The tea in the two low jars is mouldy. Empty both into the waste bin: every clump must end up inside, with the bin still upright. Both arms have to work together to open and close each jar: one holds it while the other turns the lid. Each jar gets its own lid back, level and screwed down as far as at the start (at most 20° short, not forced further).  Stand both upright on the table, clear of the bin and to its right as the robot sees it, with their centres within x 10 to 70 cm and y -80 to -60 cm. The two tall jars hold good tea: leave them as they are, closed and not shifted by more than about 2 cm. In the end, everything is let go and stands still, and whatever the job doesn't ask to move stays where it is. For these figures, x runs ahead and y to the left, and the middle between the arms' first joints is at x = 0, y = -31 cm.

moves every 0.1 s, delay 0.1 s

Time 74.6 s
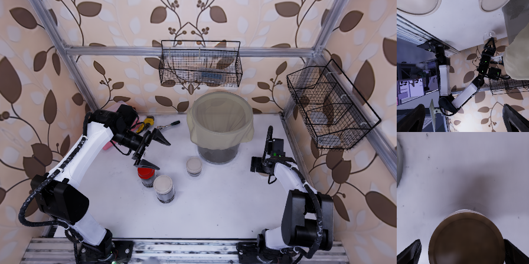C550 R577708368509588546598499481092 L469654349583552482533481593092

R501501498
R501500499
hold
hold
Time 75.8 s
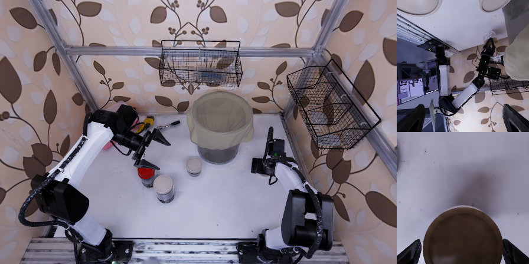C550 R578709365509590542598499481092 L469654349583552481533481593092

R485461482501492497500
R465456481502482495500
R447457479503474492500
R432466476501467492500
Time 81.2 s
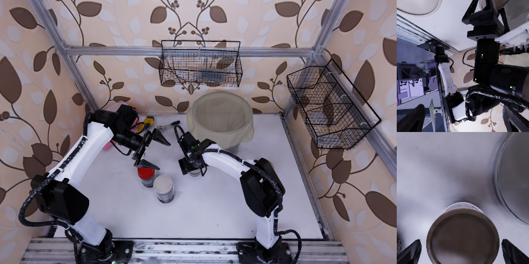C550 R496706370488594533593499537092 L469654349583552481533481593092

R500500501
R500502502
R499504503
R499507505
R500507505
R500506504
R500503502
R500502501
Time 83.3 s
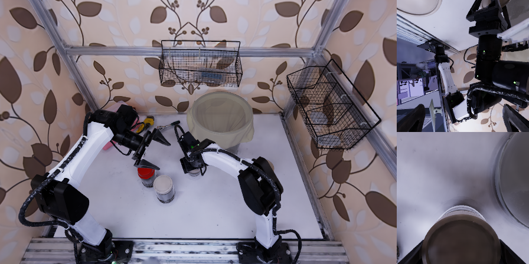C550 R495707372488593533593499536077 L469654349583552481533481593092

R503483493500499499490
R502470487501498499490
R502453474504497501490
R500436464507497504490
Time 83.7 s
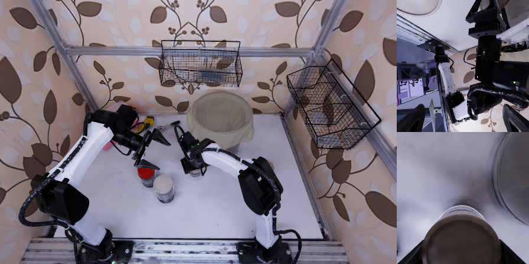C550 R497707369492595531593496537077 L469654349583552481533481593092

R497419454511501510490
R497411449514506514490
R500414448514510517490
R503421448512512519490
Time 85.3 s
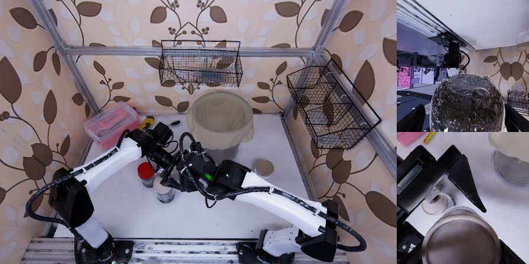C550 R495663334469580551594519527077 L493668334578549461545500589092

R501480499505500508490 L507490499505498497500
R500484500504500507490 L503490499504499498500
R497491502502500504490 L501489499504499498500
R495498502 L501489498504500498500
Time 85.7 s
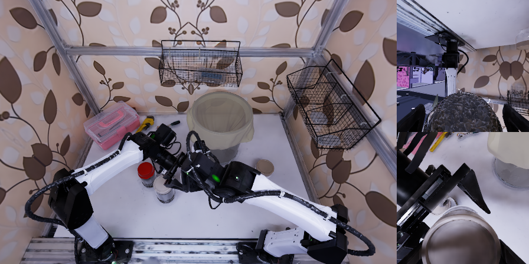C550 R496657334464576555593524528077 L496669334579549462544500590092

R496502501 L501488498505500498500
R496502501 L501489498505500498500
R497502501 L501489498504500498500
R497502501 L501492499503500498500
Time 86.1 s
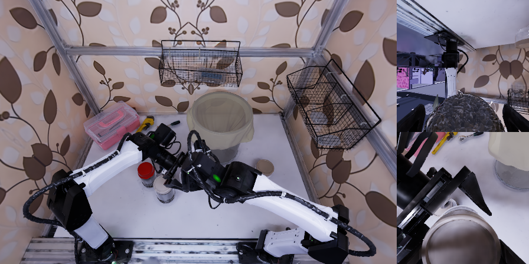C550 R496657334464575555593525528077 L496667333579549463544497590092

R498501500 L501497501
L501499501
R500498500
R500498499
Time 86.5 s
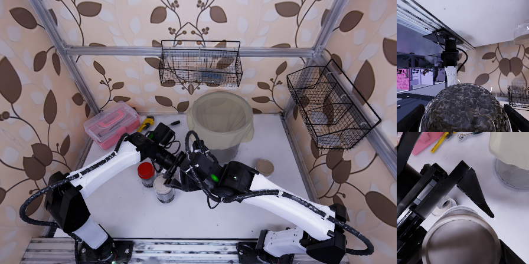C550 R495658334464576554593524527077 L496666333580549464544495590092

R500498499
R500498499
R500498500
R500498500
R500498499
R500498499
R500498500 L500500501500500500465
R500498500 L500500500500500500465
L500500500500500500479
L500500500500500500479
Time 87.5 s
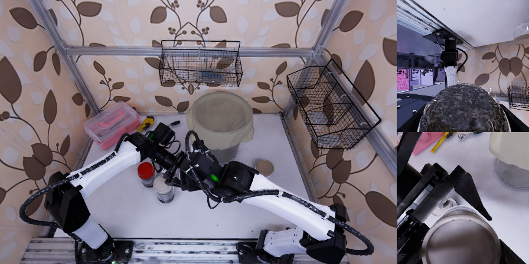C550 R495658334464576554593524527077 L496666333580549464544495590079

L500500500500500500479
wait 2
R498498499502494500490
R496498498504488498490
R495497497510471494490
R494498496515456491490
R494499494520443489490 L499502501
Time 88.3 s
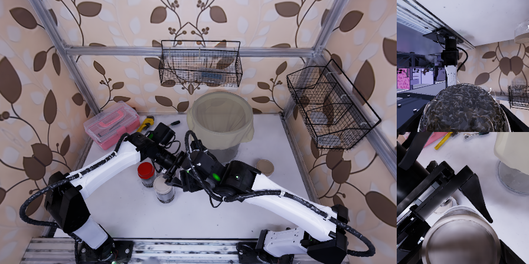C550 R495657334459575551588518545077 L496665333580548463544495590079

R494501493523437487490 L499503501
R495501492524433486490 L499503501
R495502491525431486490 L499503500
R496502491525431486490 L499503500
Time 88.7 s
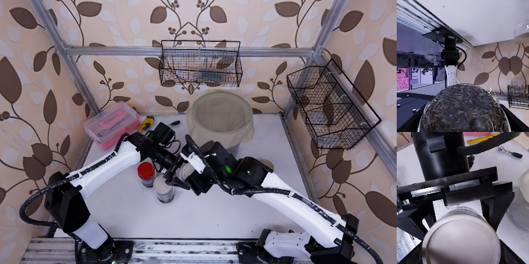C550 R496657334443574536550496587077 L496665333580548464544495590079

R497502491524432486490 L498503500
R498501493520443488490 L498503499
R498500494515454492490 L498502499
R499501493509469495490 L500499496
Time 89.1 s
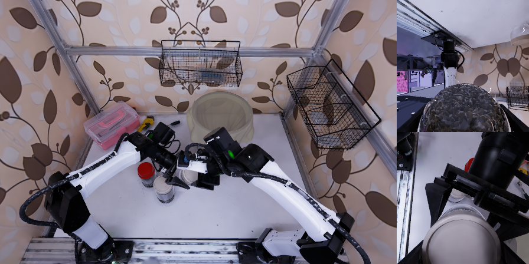C550 R496654335437575519497472596077 L495667334579551466543494590079

R501504490502481496490 L501497495497502498490
R507507485495489494490 L502497497498502498490
R510504483492493494490 L503496498498501497490
R510504486491495495490 L503496499498501497490
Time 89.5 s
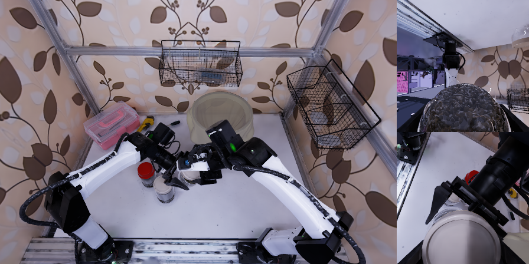C550 R495648335433572518485463591077 L495667333579551465543495590079

R509508487491496495490 L503496499498501497490
R507517488490497494490 L502497500
R505521489489497493490 L502499501
R504521490489497494490 L502500502
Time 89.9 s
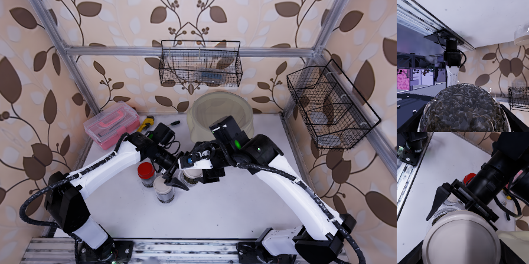C550 R496645335433572518484462591077 L495666333579549463544496590079

R504521490490497494490 L501500502
R504520490490497495490
R504520490490498495490
R503519492491498495490
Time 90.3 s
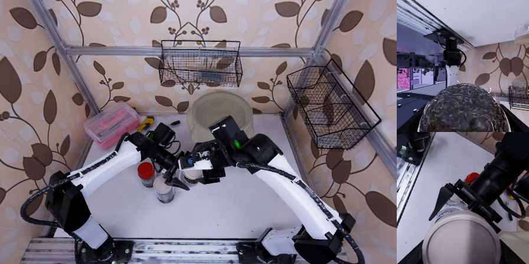C550 R497646334434573516483464592077 L496666333579548463544495589079

R502516494493499496490
R502512496496499497490
R502507498
hold
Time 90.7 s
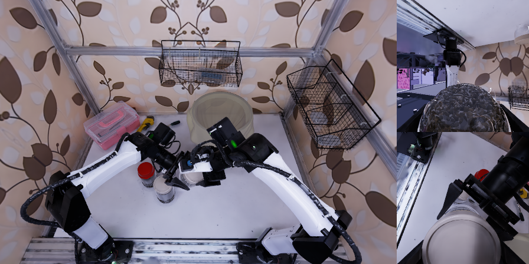C550 R497650332436576510480471594077 L496666333580548463544495589079

hold
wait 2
R507499497 L500500501501499501490
R514498493500499500490 L500500502
R531496485 L502494512507497500490
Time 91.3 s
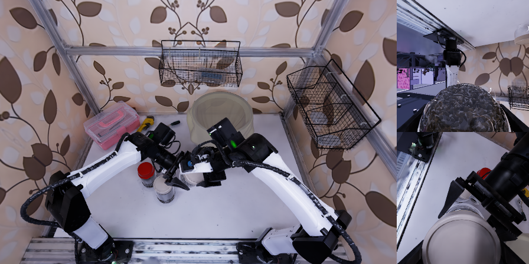C550 R499651332437577509480472594077 L496666333580548463544496590079

R544492477500498500490 L505487522513495500490
R546491472501498501490 L508473539523491499490
R541492471 L511460553531488498490
R526498476500497500490 L512453562535485497490
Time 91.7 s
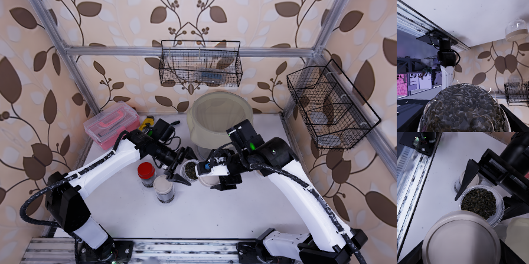C550 R512648327436576512482470594077 L498659340582551474540481590079

R515501484 L511452568536482497490
R506502490 L510455572535480497490
R502501494 L510455575534478497490
R501500496 L511454579533476497490
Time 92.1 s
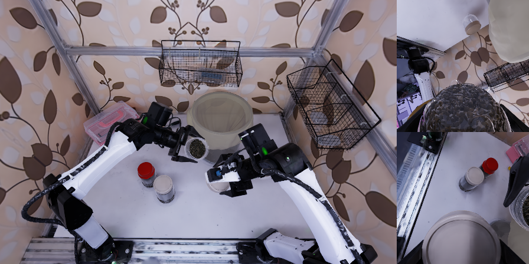C550 R516648324437577511480470593077 L502645356586551502526452584079

R501500496 L511452581533475496490
R501500497 L512454584532473495490
R501500497 L512457586531473494490
R501500497 L514463588529472493490
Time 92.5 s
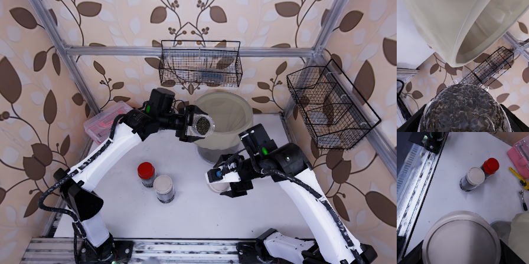C550 R516648324437577510480471593077 L508636377584544531509432573079

R501499498 L514466589529473492490
L513471580533477496490
L511472571536480500490
L508471551543487508490
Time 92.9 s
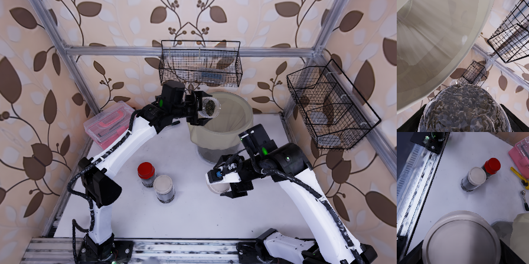C550 R516649323437577509479472594077 L514637399577535554496419559079

L507467536549493516490
L507464521553498522490
L508462515555501526490
L508464513555501529490
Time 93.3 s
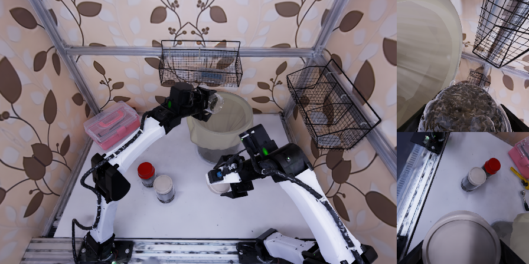C550 R516649323437577510480471594077 L517637406572528563514405526079

L507470514555500531490
L507474514554498533490
L506476513554498534490
L506476512553497535490
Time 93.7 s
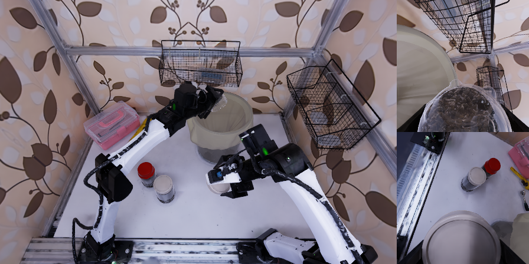C550 R516649323437577510480471594077 L521635407570521568544412483079

L505478511552496535490
L505480511551495536490
L505481510550494536490
L505482509549493537490
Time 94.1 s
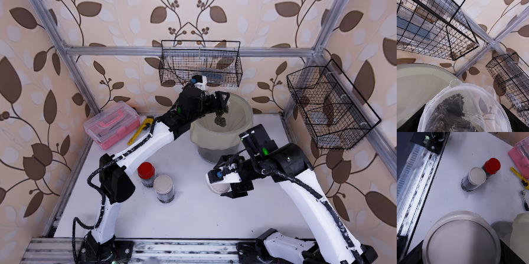C550 R516649323437577510480471594077 L523634408567515573567446449079

L504484508548493538490
L503485508545492536490
L503485507542491534490
L501486506534491526490
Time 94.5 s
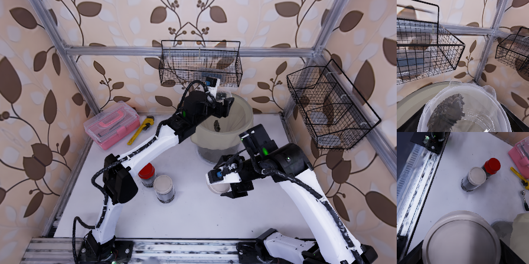C550 R516648323437577510480471594077 L526633409564509576577494436079

L500487506527492519490
L497487506519493510490
L495486506514493504490
L495487506510493501490
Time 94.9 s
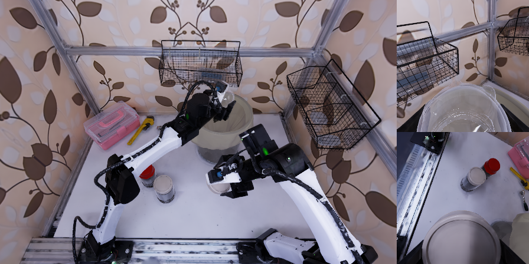C550 R516648323437577510480471594077 L527633409562507578576518438079

L495488506508493499490
L495487505508494498490
L496487505507494498490
L497488504506495498490
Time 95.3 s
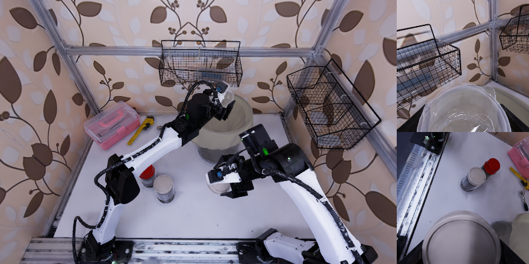C550 R516648323437577510480471594077 L527632410560505580577521440079

L498491503505496498490
L499493502503498498490
L499494501
L499496500
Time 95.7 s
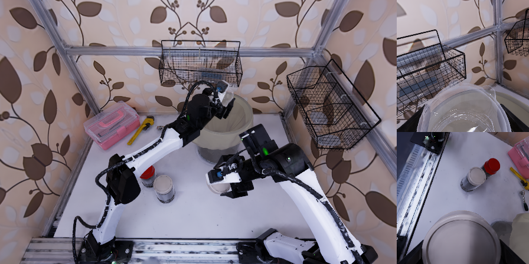C550 R516648323437577510480471594077 L526630410557501582580522444079

L500498500
hold
hold
L500500496491503491490
L499501492482504483490
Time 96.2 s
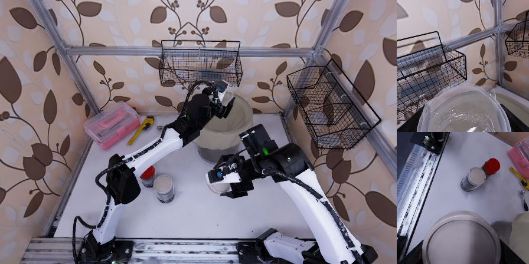C550 R516648323437577510480471594077 L526630410557501582580521444079

L495500484467506470490
L491497477456508461490
L485492468447508455490
L480482461442506451490
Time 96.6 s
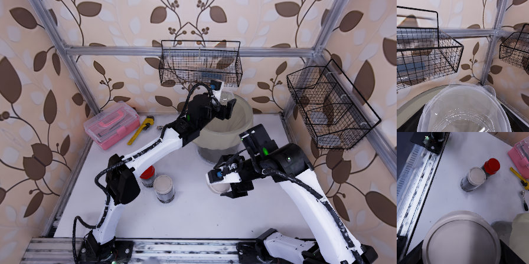C550 R516648323437577510480471594077 L528636407563511577577477440079

L475476456439503450490
L472478455436501452490
L471490450432500457490
L471502446428501461490
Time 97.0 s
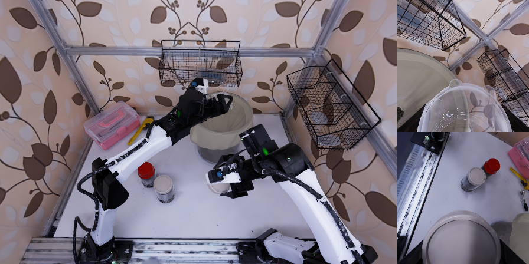C550 R516648323437577510480471594077 L523629395572520566550419470079

L470516437426503470490
L468524429425506477490
L465533422430509486490
L463539418434512493490
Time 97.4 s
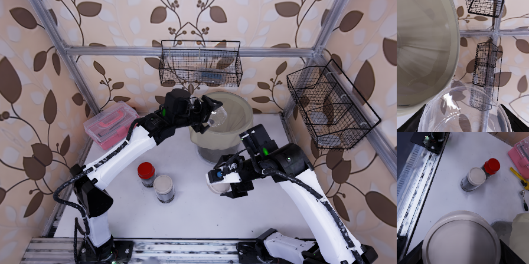C550 R516648323437577510480471594077 L515635378582538544527408529079

R498500502 L463547416438514498490
R496500504500501501490 L465550416439515501490
R486501511501500500490 L467553417439513503490
R476501518 L469551417438512504490
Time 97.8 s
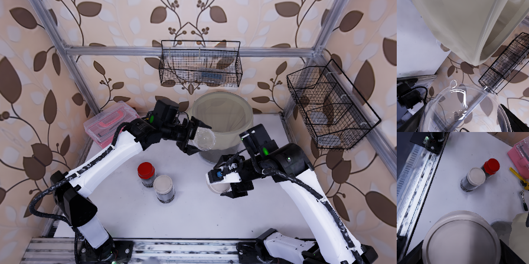C550 R516648324436576510480470593077 L506651358584553508533437570079

R464503524501499500490 L472543423443510504490
R458504527502499499490 L473533428447509503490
R460508524 L477519442458506502490
R465507520503500499490 L480509452466505501490
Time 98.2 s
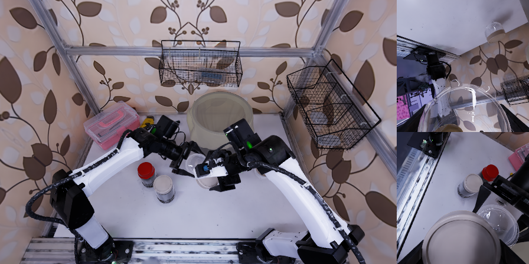C550 R504650329436577506475472593077 L500667342580555476542476587079

R477506514503502500490 L484498465476503500490
R486505511503502500490 L486492473482502499490
R493503508502502500490 L487491478486501500490
R495504506 L487491480487500500490
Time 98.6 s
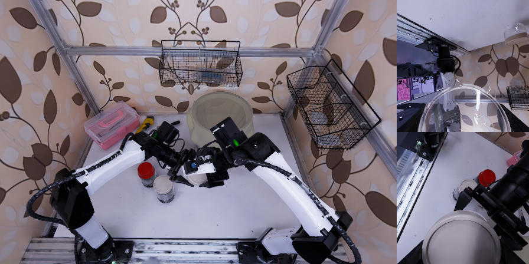C550 R499651332436576507475470592077 L499668338580552469544485588079

R497505504 L487492480488500501490
R497505504 L487492480488500501490
R497505504 L490492483489501501490
R497505504 L493496487491501501490
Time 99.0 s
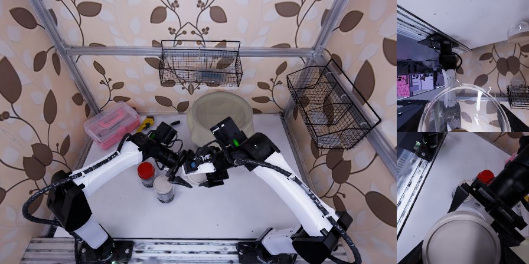C550 R499650332436576508475469592077 L497666335580549467544489589079

R497505503 L495501492493501502490
R498504502 L497503496496500502490
R499503501 L498503498
R500503500 L500502500
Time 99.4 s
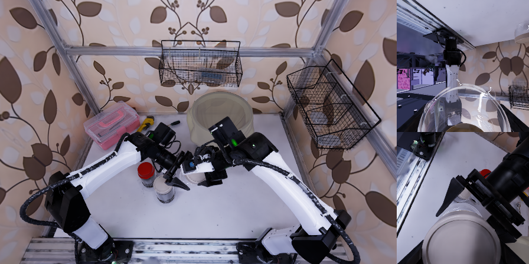C550 R498651333436576509475469592077 L496665333579548463544495589079

R500503499
R500503499
R500502499
hold
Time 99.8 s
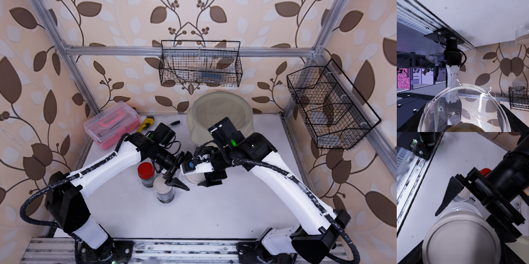C550 R498652333437577508475470592077 L496666333579548463544496589079

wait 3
R499502501
R498504502501500500490
R495508503
R493512504
R492513505
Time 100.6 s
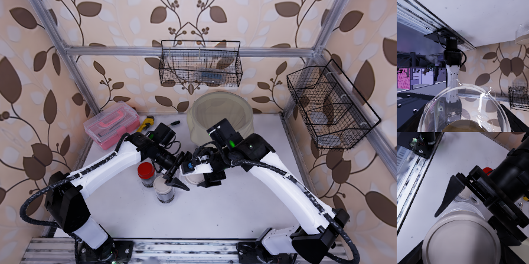C550 R497655333437577508475470592077 L496666333579548463544496589079

R491514507
R493513506
R494510504
R496506503
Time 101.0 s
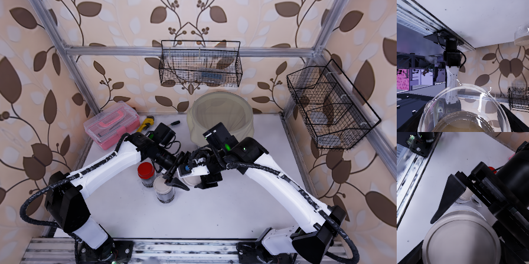C550 R495658335437577509475469592077 L495666333579550464543496590079

R498504501 L502498499
R498503500 L502497499
R498503500 L502497499
R498503500 L502497499
R498503500 L502497499
R498503500 L502497499
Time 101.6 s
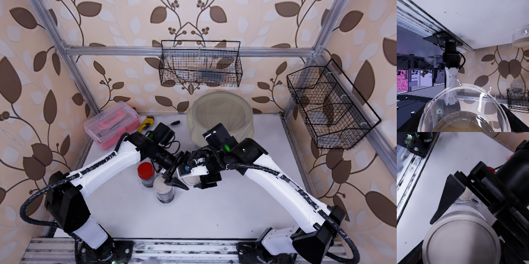C550 R495659335436577509476469592077 L495667334579550465543496590079

R499503500 L502497499
R499503500 L502497499
R499503500 L502497499
R499503500 L502497499
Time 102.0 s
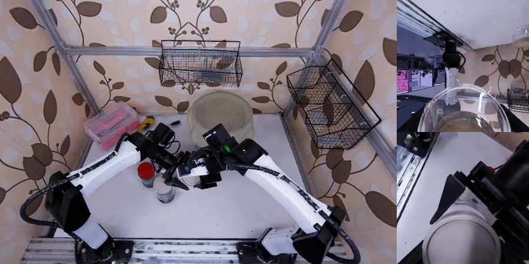C550 R495659335437577510476468592077 L495667334579550465543495590079

R499502500 L502497499
R498502500 L502497499
R498501503496510502490 L502497499
R498501505492519504490 L502497499
R499501506487535508490 L502497499
R500500507482547511490 L502497499
R501500507479555513490 L501497499
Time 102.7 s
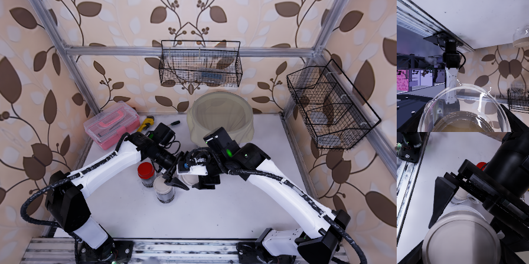C550 R495659335436574520502475597077 L495667333579550464544496590079

R503501508477560514490 L501497500
R503502508476562515490 L501497500
R504502507476564516490 L500498500
R505503506476564516490
